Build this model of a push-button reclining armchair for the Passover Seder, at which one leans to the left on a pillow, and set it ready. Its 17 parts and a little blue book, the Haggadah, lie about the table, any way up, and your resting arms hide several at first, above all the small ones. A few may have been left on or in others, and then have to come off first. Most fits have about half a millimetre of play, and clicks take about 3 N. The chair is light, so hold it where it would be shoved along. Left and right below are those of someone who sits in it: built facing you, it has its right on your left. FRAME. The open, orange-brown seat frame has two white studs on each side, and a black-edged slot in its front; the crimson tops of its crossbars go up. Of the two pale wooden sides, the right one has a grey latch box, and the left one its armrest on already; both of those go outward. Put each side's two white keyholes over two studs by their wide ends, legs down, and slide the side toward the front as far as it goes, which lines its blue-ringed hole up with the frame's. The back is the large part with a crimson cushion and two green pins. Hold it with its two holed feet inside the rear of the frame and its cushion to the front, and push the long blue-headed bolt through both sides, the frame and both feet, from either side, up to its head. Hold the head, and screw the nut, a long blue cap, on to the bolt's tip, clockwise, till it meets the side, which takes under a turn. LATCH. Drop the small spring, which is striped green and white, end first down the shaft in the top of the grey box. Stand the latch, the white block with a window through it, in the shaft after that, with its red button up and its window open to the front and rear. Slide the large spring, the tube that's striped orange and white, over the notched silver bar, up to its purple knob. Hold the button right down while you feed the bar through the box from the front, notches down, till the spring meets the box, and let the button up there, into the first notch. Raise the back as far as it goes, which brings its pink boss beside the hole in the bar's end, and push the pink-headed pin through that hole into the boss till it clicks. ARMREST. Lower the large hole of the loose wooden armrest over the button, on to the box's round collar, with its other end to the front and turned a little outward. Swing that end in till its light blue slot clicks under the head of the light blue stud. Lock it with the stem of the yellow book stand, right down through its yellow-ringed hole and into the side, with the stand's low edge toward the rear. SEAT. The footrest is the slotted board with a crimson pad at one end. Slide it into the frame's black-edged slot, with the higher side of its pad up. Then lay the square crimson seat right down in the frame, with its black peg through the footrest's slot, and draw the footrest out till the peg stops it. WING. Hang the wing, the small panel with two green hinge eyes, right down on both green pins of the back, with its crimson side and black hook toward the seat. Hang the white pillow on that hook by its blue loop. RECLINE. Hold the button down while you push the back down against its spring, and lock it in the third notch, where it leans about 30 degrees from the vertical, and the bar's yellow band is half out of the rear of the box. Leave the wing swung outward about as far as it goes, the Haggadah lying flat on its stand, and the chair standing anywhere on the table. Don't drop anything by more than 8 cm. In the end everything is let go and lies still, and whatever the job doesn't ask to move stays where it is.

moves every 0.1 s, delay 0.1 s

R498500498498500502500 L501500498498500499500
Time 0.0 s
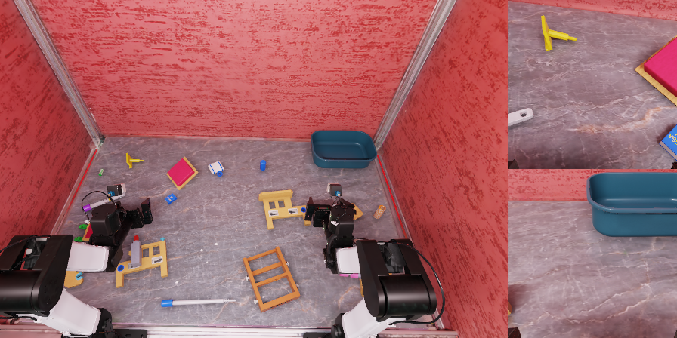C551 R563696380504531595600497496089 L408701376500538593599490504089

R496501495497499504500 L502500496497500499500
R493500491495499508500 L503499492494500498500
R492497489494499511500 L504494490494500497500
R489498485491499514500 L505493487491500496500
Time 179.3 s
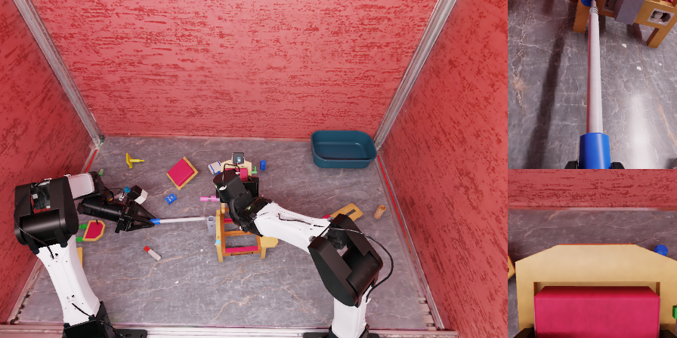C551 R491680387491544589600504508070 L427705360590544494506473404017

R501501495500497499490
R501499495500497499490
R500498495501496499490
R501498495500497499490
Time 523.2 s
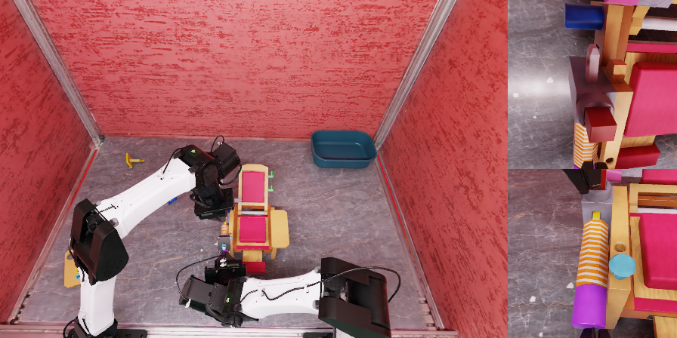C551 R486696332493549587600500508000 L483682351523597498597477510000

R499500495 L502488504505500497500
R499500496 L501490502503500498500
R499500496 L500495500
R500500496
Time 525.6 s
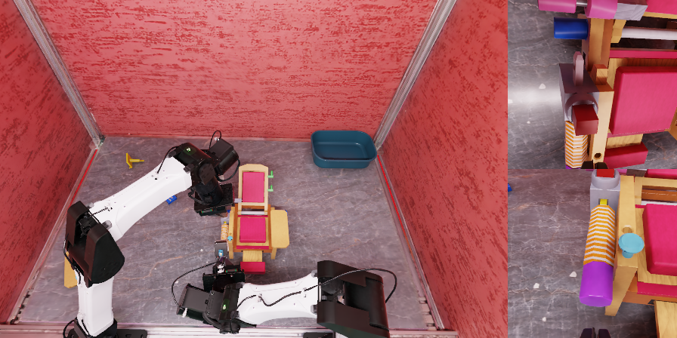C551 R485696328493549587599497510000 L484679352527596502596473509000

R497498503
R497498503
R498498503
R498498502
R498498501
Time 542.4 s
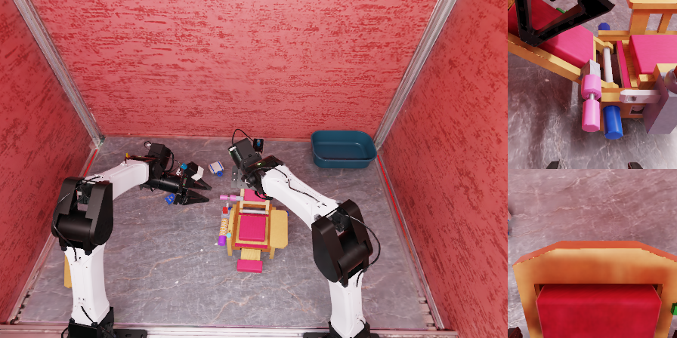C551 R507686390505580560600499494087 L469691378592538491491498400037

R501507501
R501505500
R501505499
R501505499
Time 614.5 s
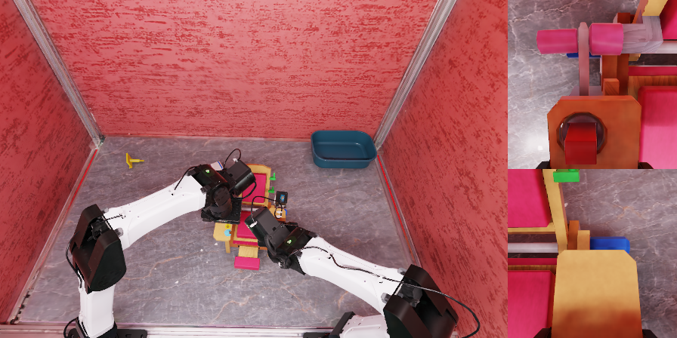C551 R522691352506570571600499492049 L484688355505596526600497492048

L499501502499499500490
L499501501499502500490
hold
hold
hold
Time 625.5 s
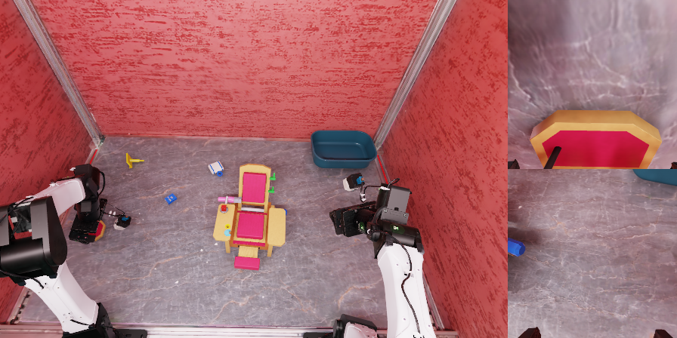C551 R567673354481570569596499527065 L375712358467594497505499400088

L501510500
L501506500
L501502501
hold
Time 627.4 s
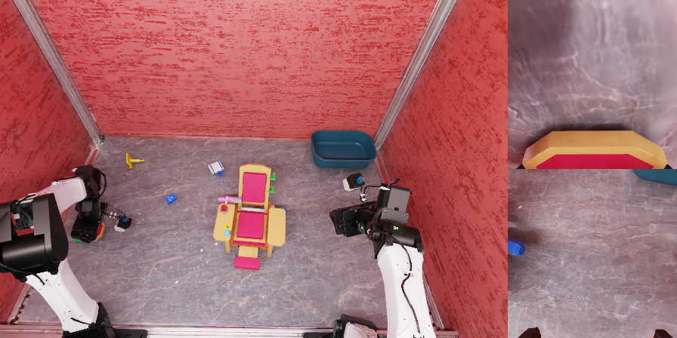C551 R567673354481570569596499527065 L376713357469595494505495400069

L539449512511505494490
L553447514513506492490
L559447513513506490490
L562449512514505489490
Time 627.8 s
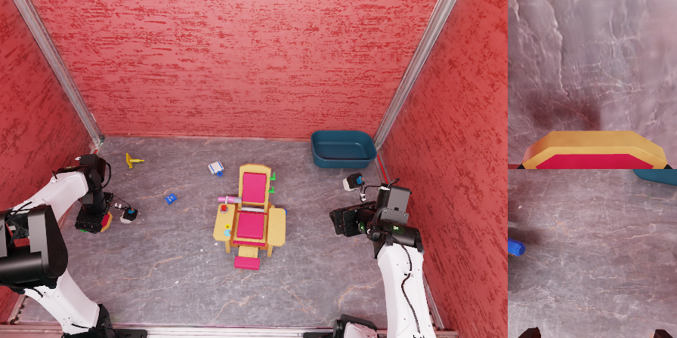C551 R567673354481570569596499527065 L387701360474597504497503400069

L563449512514505488490
L564450511515505488490
L565450511515505487490
L558456508514504488490
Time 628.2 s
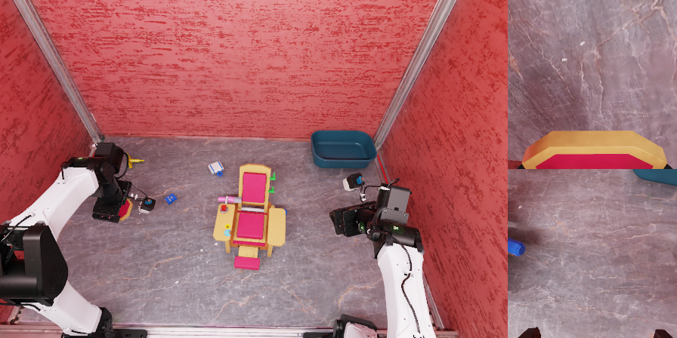C551 R567673354481570569596499527065 L406688363486598516489515402069

L551460507513503489490
L546464506512502489490
L533470505510501492490
L534469506511501491490
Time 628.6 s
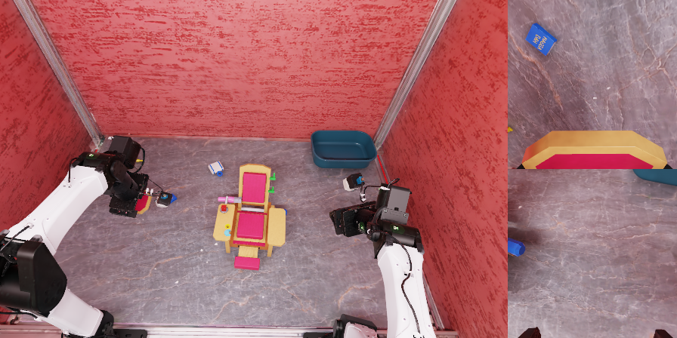C551 R567673354481570569596499527065 L421680364496597524485524404069

L537468506512502491490
L544464508514503490490
L536467507513503491490
L536467510514502490490
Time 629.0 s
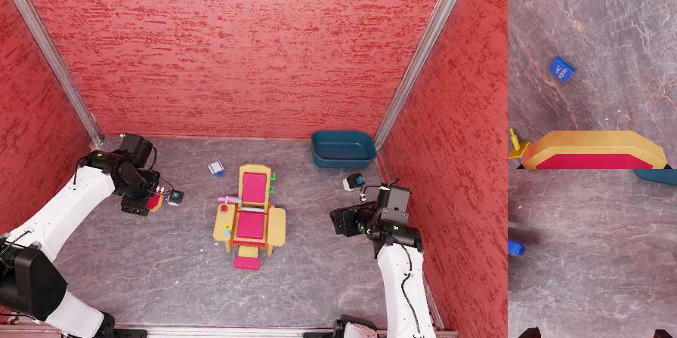C551 R567673354481570569596499527065 L430677364502596528483528405069

L539467511514503489490
L546464513516503488490
L540466512515503489490
L540467512515503489490
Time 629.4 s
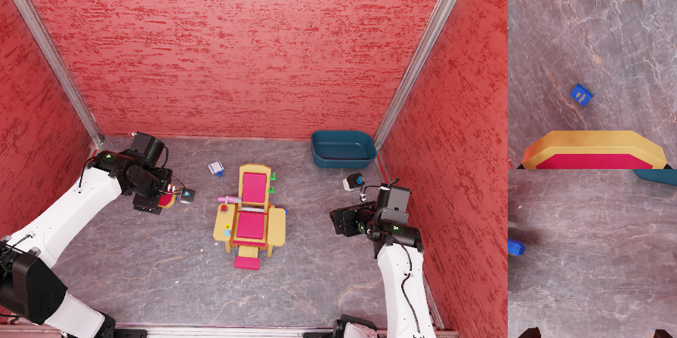C551 R567673354481570569596499527065 L442673365510594534480535409069

L541467513515503488490
L548465515516503487490
L541467513515503488490
L542470514515503487490
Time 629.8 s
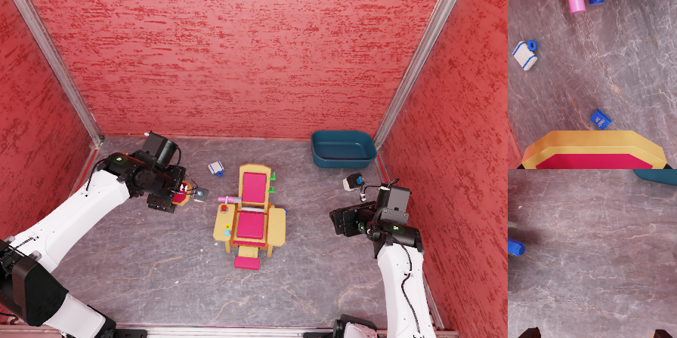C551 R567673354481570569596499527065 L451670366517591539479542412069

L544472515514503487490
L550472516515504486490
L542476513513503488490
L543477515513503487490
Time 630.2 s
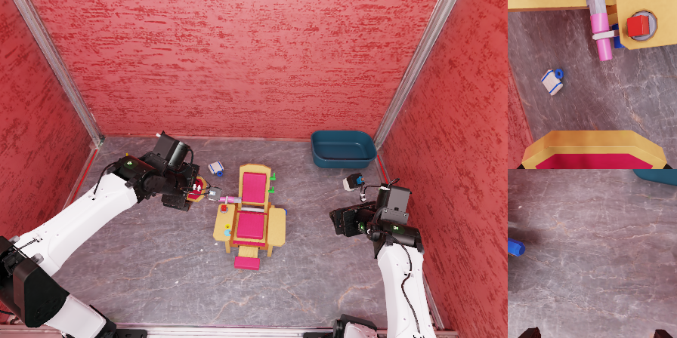C551 R567673354481570569596499527065 L462666367526586545478550417069

L546478515514503487490
L553479516515504486490
L544482512512503488490
L542483513512503488490
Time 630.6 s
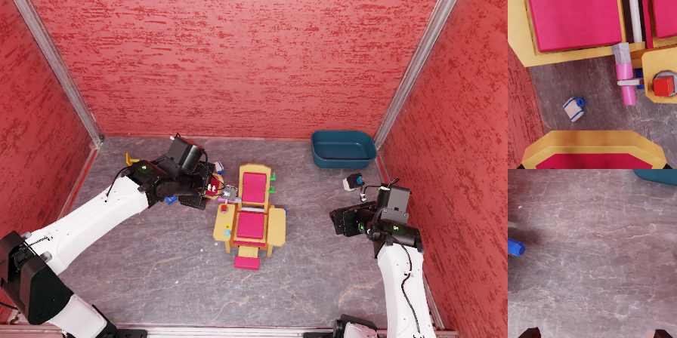C551 R567673354481570569596499527065 L476664368536579550478559423069

L543484513513503487490
L551485513514504486490
L543485509511503488490
L543484509512503487490
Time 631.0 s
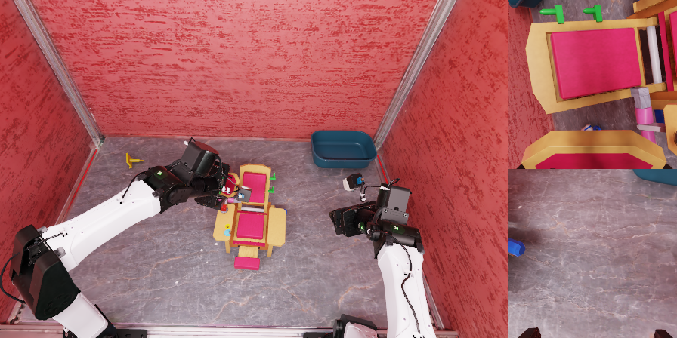C551 R567673354481570569596499527065 L488665369544572553478566428069

L544482510513503486490
L551483510514503484490
L543484508512503487490
L543485508512503486490
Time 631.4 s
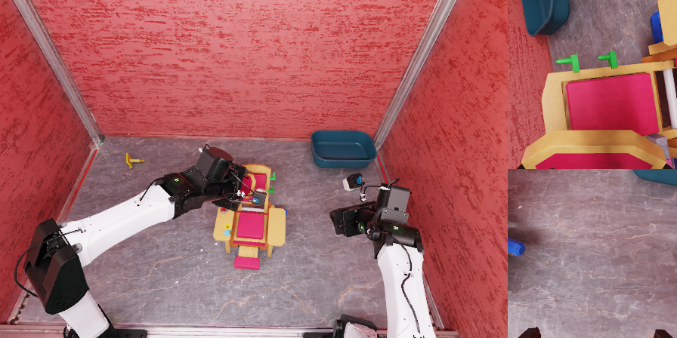C551 R567673354481570569596499527065 L499666370553565554480572433069

L544483510513503485490
L550484510514503484490
L552487508514504484490
L549486507514504484490
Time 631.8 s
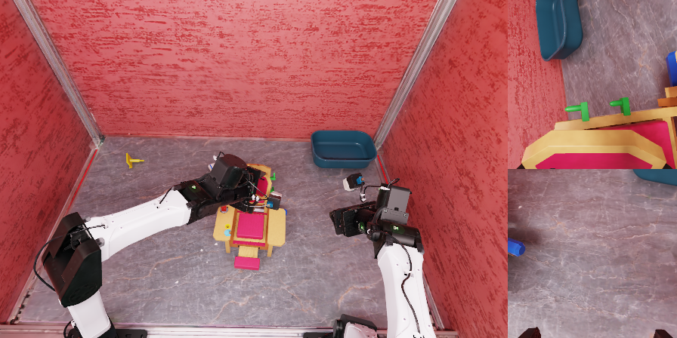C551 R567673354481570569596499527065 L511668371560558556482577439069

L542481508514503485490
L530477507512501486490
L526477507511501487490
L523477508510502487490
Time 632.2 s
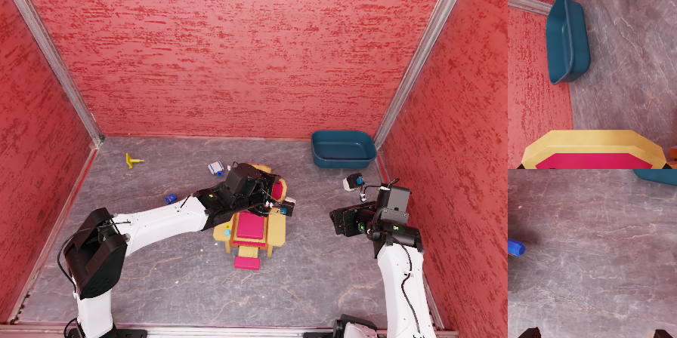C551 R567673354481570569596499527065 L521672372566550556485582444069

L523480508510502488490
L520481506509502490490
L515478505508501490490
L510474505507501491490
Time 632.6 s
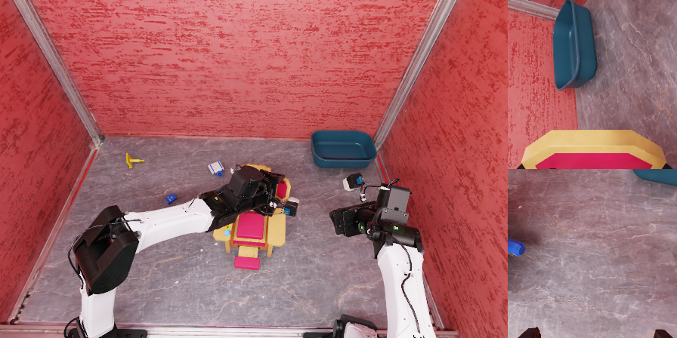C551 R567673354481570569596499527065 L524674374568547557487584447069

L508474507507501491490
L506477507506501492490
L505479509506501492490
L504479509506501493490
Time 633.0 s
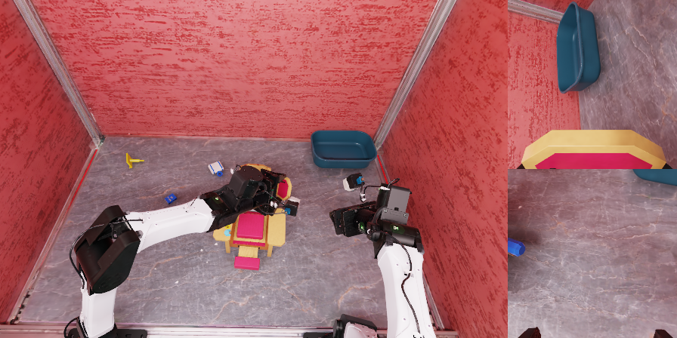C551 R567673354481570569596499527065 L525673374569545557489585448069

L505479507506500493490
L507479505506501493490
L507479504506500493490
L507479504506500493490
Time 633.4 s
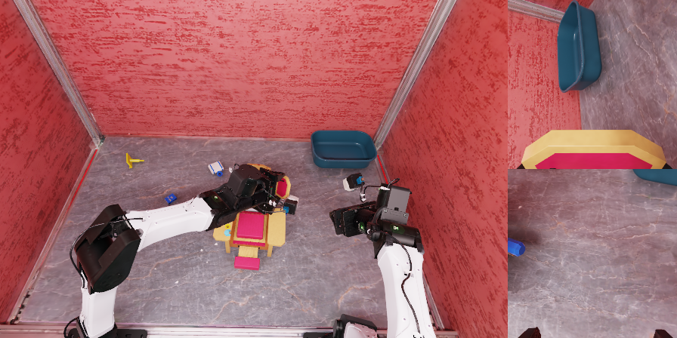C551 R567673354481570569596499527065 L524673375569544557489585448069

L507479504506500493490
L506481503505500494490
L505485502504500495490
L503489501502500497490
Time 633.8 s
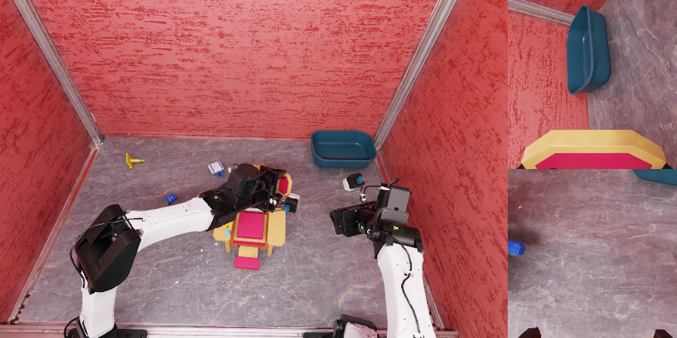C551 R567673354481570569596499527065 L525670376571540558492587451069

L502492500
L502495500
L502496499
L501498499
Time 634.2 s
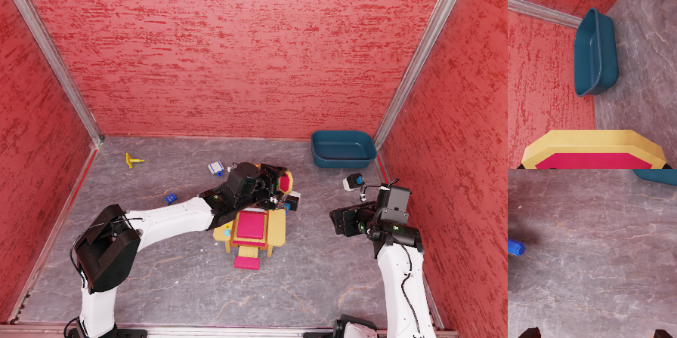C551 R567673354481570569596499527065 L526668377572537559494588452069

hold
hold
hold
hold
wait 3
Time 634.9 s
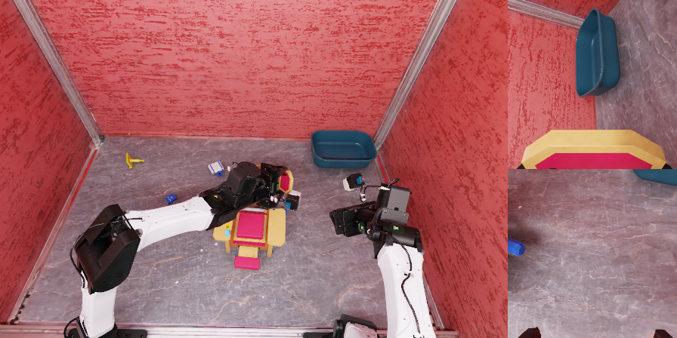C551 R567673354481570569596499527065 L526668377572537559494588452069

hold
hold
hold
hold
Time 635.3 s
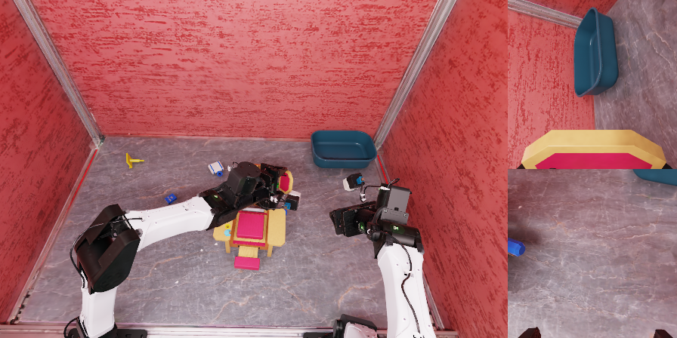C551 R567673354481570569596499527065 L526668377571538559494587452069

hold
R498500501499498501500
R497500503498496501500
R494501505498491503500
R491499508498488504500
R487496510498483507500
R483494511498480508500
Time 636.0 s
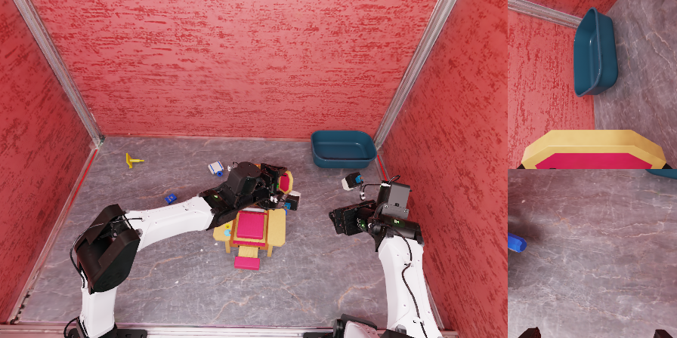C551 R566676356476572565595502532065 L526668377571538559494587452069

R479494512499477511500
R476495511499475512500
R474496510500474515500
R473495510501474516500
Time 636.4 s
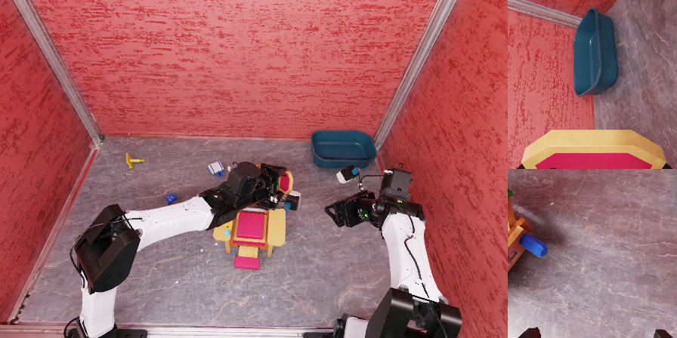C551 R563676362458571557586511549065 L526668377571538559494587452069

R473494510502475518500
R473492510503476520500
R474491511504477522500
R474491510505478523500
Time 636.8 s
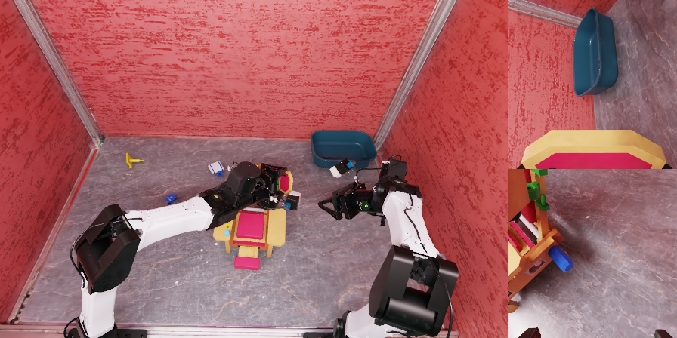C551 R557678368437563546571522567065 L526668377571538559494587452069

R474490510506480525500
R476489509506483525500
R480488505504488520500
R482487504504490519500
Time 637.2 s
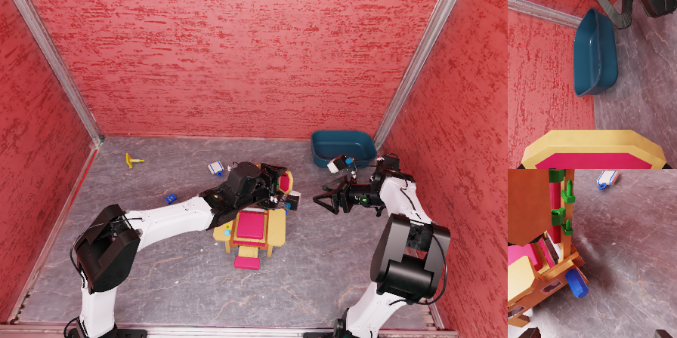C551 R552679373420547536553529580065 L526668377571538559494587452069

R484487503504492517500
R485489505503493517500
R487492502501494513500
R487492502500495513500
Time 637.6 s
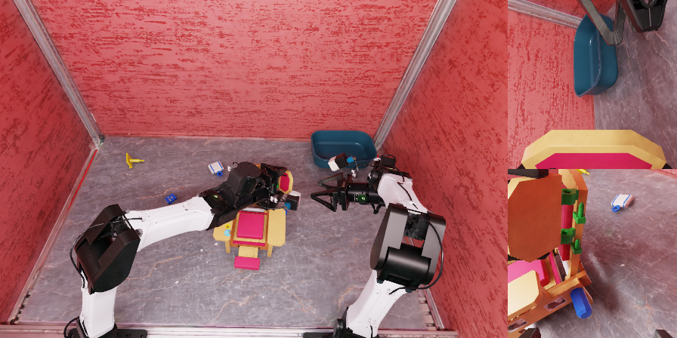C551 R550678376413536534545529585065 L526668377571538559494587452069

R487491502501496513500
R487492502500496513500
R488494503500496513500
R489495503499496513500
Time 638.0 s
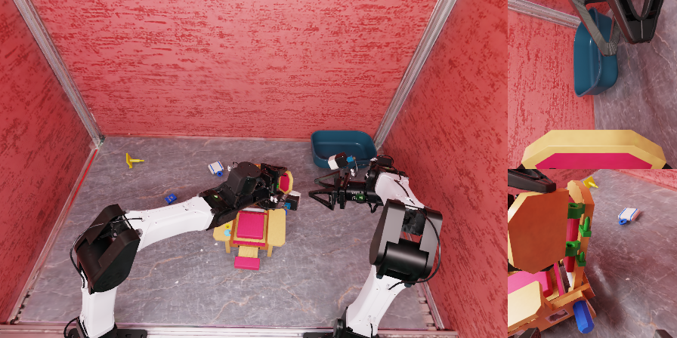C551 R548677377410528532540530587065 L526668377571538559494587452069

R491494503500497510500
R493492501500498508500
R494492500500498506500
R494493499498498506500
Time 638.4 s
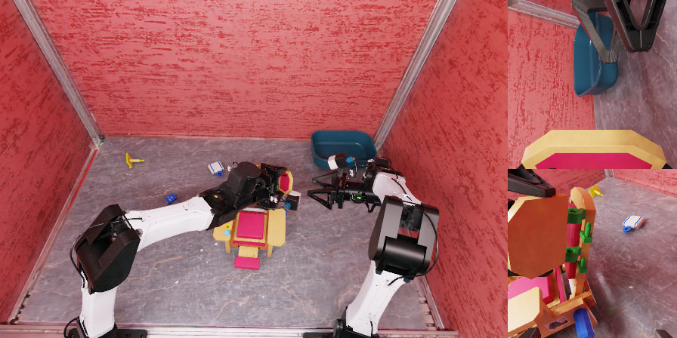C551 R547677378408524531537530588065 L526668377571538559494587452069

R494494499498498506500
R494494499497499506500
R495497498497499505500
R497498498497499503500
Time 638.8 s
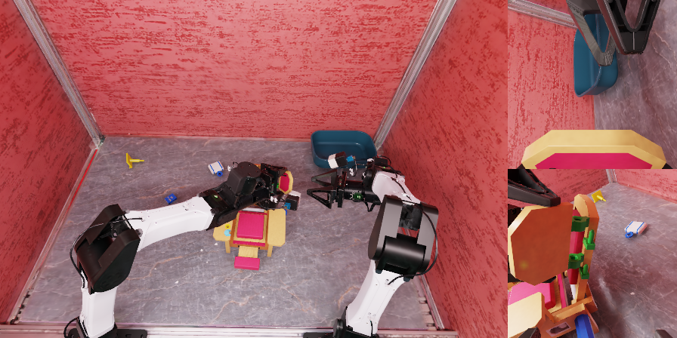C551 R546676378407521530535530589065 L526668377571538559494587452069

R499500498497500502500
hold
hold
hold
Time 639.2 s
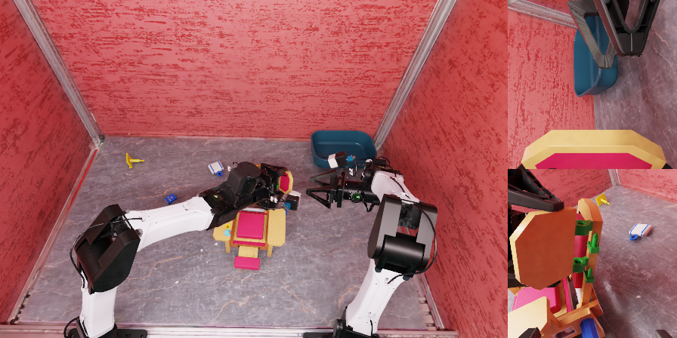C551 R545675378406519529534533588065 L526668377571538559494587452069

L498502503
L496504506
L495505508
L494506509
L494507509499500500490
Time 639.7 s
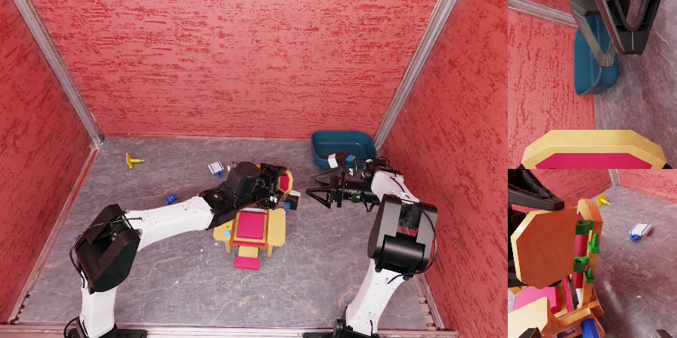C551 R545675378406519529534534588065 L525668377571538559494587452069

L495509509
L496511508
L497512508
L497512508
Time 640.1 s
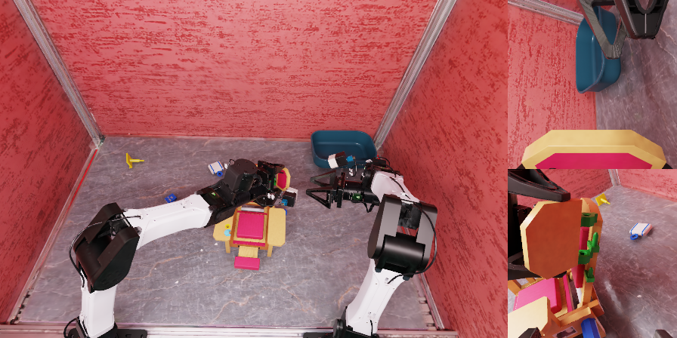C551 R545676378406519529534534588065 L524668379571537559495587451069

L497512507
L498511506
L499511506
L499511506
L499511506
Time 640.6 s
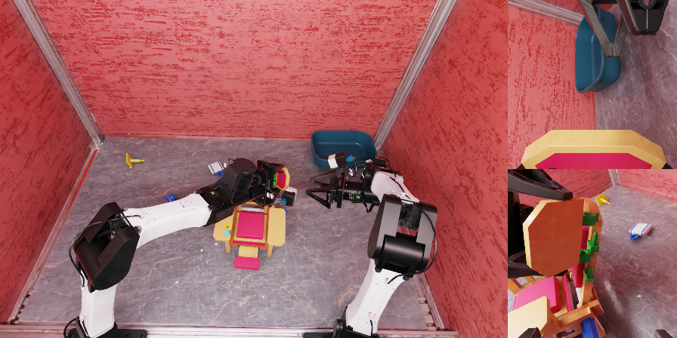C551 R545676378406519529534534588065 L524668379572537559495587451069

L499510505
L500507502
L501503499
L501501498
